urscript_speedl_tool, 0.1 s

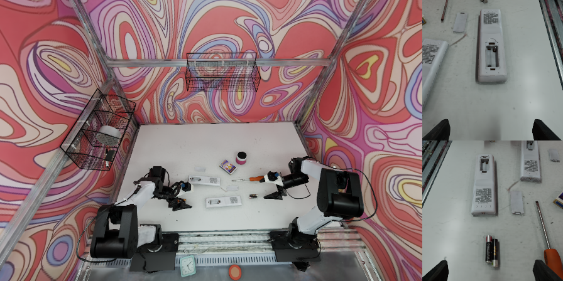R 250 798 352, -83 55 -6, -7 1 100, 75. L -111 811 311, 79 62 3, 5 -2 -100, 74. Camera 891, -1 77 64, 100 1 0

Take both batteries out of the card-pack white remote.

speedl(in_tool([0.000, 0.000, 0.000, 0.00, 0.00, 0.00]), a=5) # right
rq_move(38) # right
speedl(in_tool([0.001, -0.004, 0.002, 0.00, 0.00, 0.00]), a=5) # left
rq_move(39) # left
